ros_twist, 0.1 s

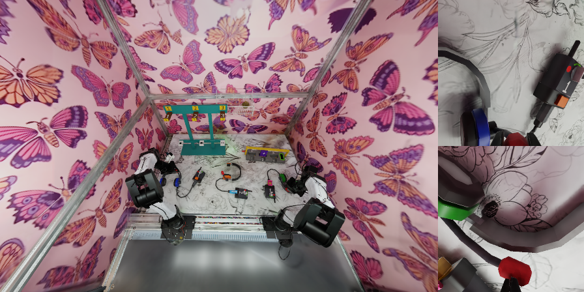R 186 -395 64, 18 7 -98, -70 -69 -18, 0. L 291 356 104, 16 -45 -88, 10 -88 47, 17. Camera -107 35 872, 63 3 -78, 2 -100 -2

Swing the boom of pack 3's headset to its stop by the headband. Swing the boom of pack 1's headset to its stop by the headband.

right_twist: {linear: {x: -0.007, y: -0.002, z: -0.028}, angular: {x: 0.00, y: 0.00, z: 0.00}}
right_gripper: {position: 0.000}
left_twist: {linear: {x: 0.018, y: -0.001, z: -0.015}, angular: {x: 0.01, y: 0.24, z: 0.01}}
left_gripper: {position: 0.004}
